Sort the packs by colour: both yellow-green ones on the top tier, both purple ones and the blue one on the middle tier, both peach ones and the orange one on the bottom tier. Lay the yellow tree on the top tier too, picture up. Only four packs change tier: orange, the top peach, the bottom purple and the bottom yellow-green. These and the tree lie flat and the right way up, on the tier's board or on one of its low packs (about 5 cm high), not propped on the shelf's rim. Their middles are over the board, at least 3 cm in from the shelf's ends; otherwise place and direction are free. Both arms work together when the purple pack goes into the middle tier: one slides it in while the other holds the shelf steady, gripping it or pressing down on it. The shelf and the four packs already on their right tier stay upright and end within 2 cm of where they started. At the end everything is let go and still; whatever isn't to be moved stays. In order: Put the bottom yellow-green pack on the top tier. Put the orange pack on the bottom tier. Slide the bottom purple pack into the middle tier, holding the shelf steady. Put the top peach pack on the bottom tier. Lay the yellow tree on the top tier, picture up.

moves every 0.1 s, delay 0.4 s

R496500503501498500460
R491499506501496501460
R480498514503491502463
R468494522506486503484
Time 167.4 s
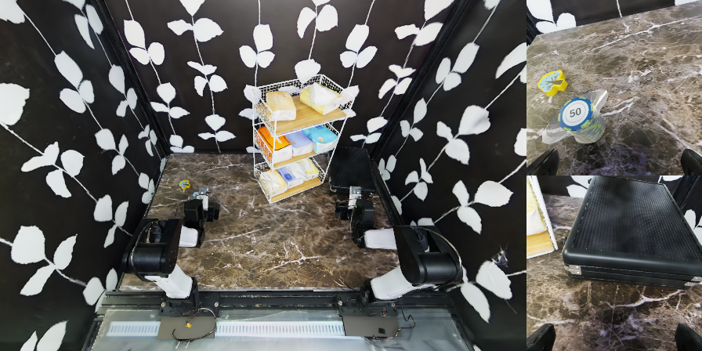C551 R599701375517544588598486488096 L439705375491548588598519499095

R459489529509482505492
R456485532510480506500
R465483526510484505500
R464483526510483505500
R464486524509483505500
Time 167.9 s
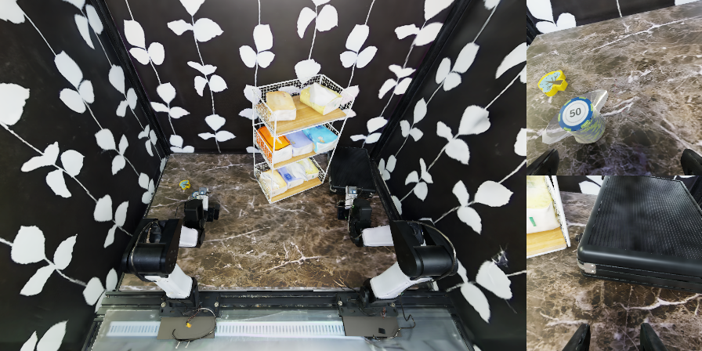C551 R594704378509545589599488496041 L439705375491548588598519499095

R465487523508484505500
R468487520507485504500
R473487517507487504500
R476489515506489503500
R479492512505491503500
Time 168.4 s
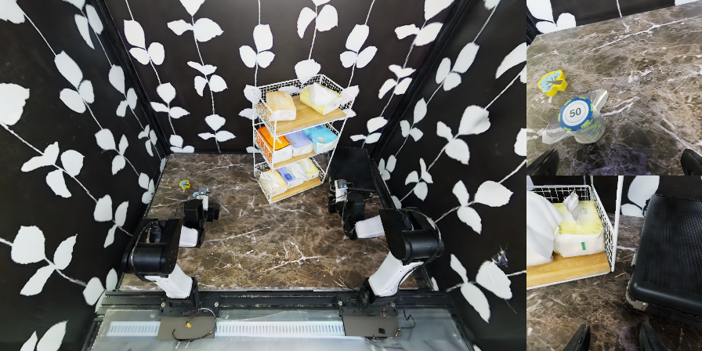C551 R582702387488538592599495515041 L439705375491548588598519499095

R482492510504492502500
R484492509504493502500
R486492509504493502500
R486493508504494502500
R486494508503494502500
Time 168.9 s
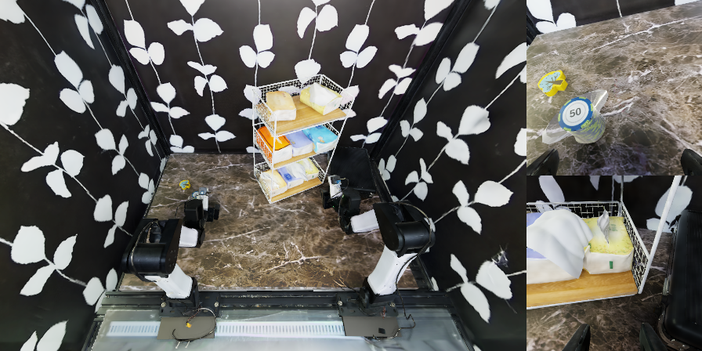C551 R574700392475534591596499527041 L439705375491548588598519499095

R488493507503495502500
R490493506503496502500
R493495504503497501500
R494496503502498501500
R494496503502498501500
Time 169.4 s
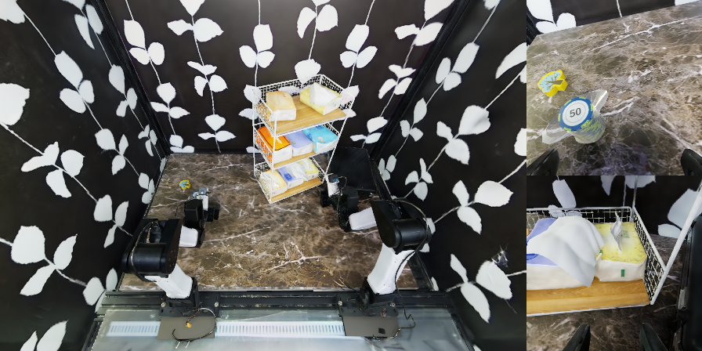C551 R570700394469532590595500533041 L439705375491548588598519499095

R495495503
R496495503
R497497502
R498498501
hold
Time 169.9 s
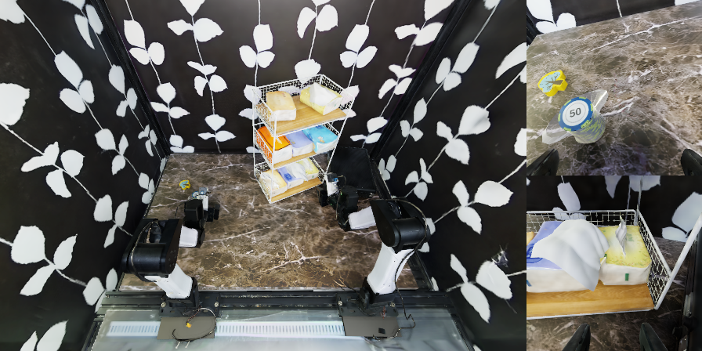C551 R569699395467531589594501535041 L439705375491548588598519499095

hold
hold
hold
R498500507
R496500514
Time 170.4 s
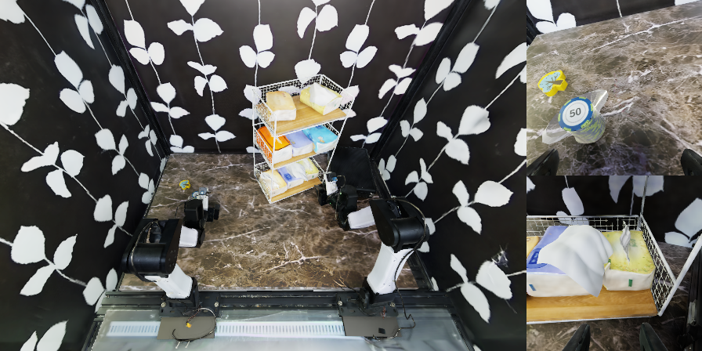C551 R568698395466529589593500536041 L439705375491548588598519499095

R491501526
R488503533
R490506530497501499500
R490508531496502499500
R491510532495503499500
R494511525495503499500
R495512522495503499500
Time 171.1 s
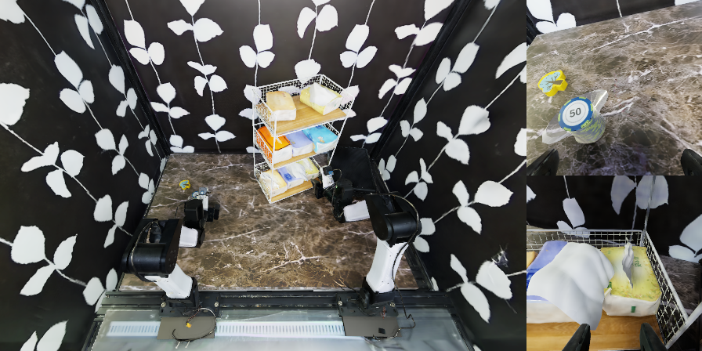C551 R564696405464526590593500538041 L439705375491548588598519499095

R496513522495503499500
R496512523495503499500
R496512519494502498500
R499517508490502497500
R502522502486502495500
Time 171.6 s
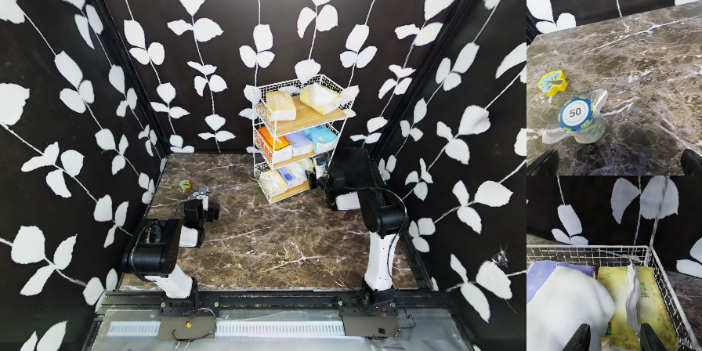C551 R559696417464525590593500538041 L439705375491548588598519499095

R504529498481502493500
R504534497478502492500
R504531496480502492500
R504530493482501492500
R504527491486501493500
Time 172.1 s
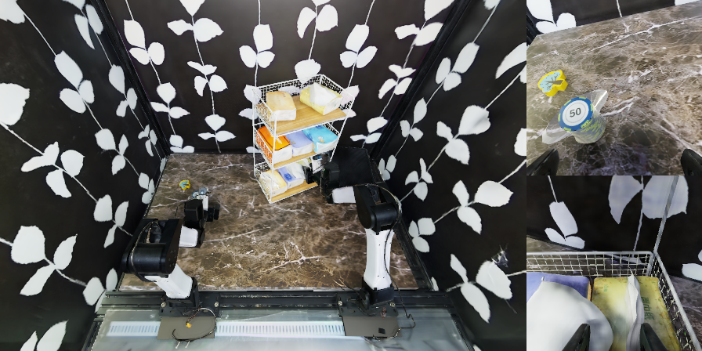C551 R557697424465531588593501537041 L439705375491548588598519499095

R504523492490501495500
R504517494494501496500
R504515495495501496500
R505515490495502496500
R506515485495504496500
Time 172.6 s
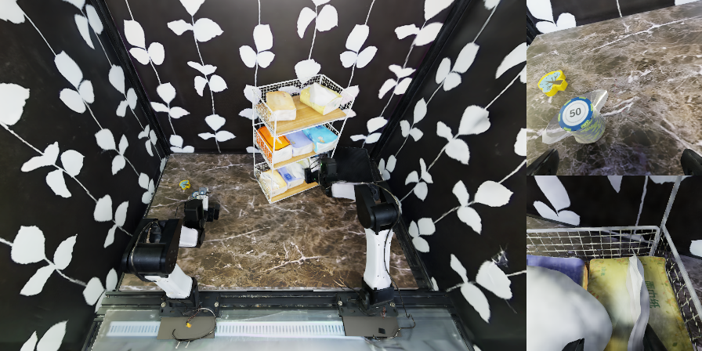C551 R557702424467547582593502536041 L439705375491548588598519499095

R507514478495507497500
R508514470494509498500
R510513464493511498500
R510513462493513499500
R511511462493514500500
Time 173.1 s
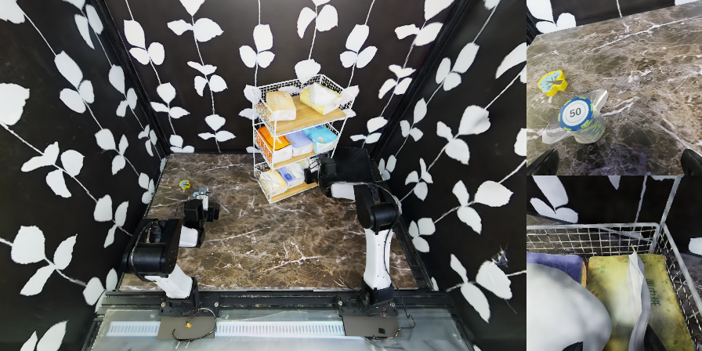C551 R557703423469547583594500535041 L439705375491548588598519499095

R512509462493514500500
R512505468493512500500
R512500473494511500500
R511493481495508500500
R510487485496506499500
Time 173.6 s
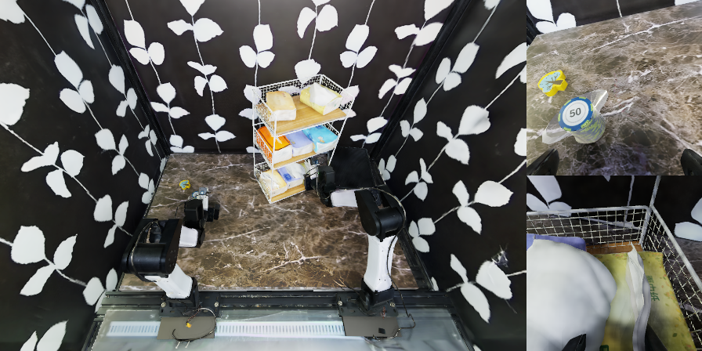C551 R558703413479547586597499524041 L439705375491548588598519499095

R508487489499504500540
R507488491502503500540
R505489491508503501536
R505487491514502502516
R503481494520502503508
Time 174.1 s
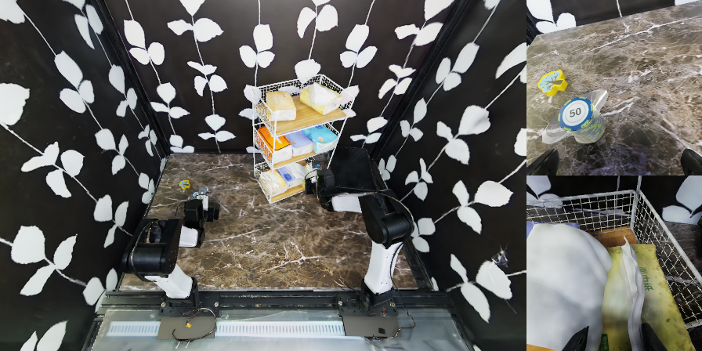C551 R560702407486551585599500516050 L439705375491548588598519499095

R505479495522502504500
R504479498520502503500
R503480500517502502500
R502484501512501501500
R502488500508501500500
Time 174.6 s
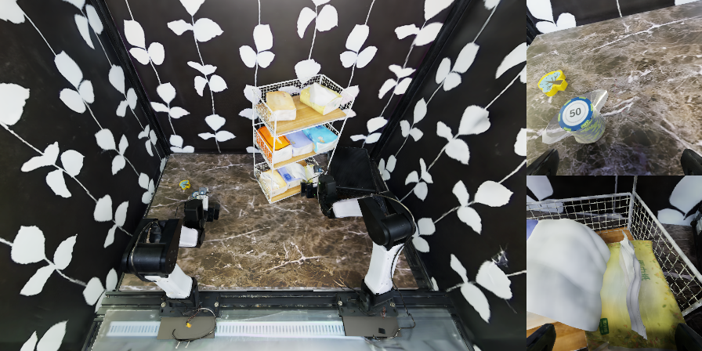C551 R561702403486544589599500515095 L439705375491548588598519499095

R503493499505501500500
R503498498
R503500497
R503501497
R502500498
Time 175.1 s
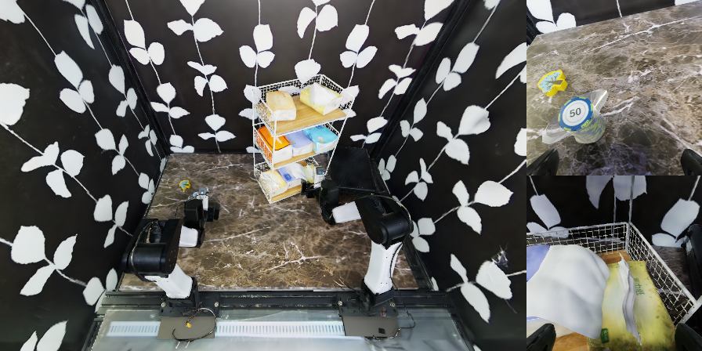C551 R561697404486529595599501515095 L439705375491548588598519499095

hold
hold
hold
hold
R504501506499498500490
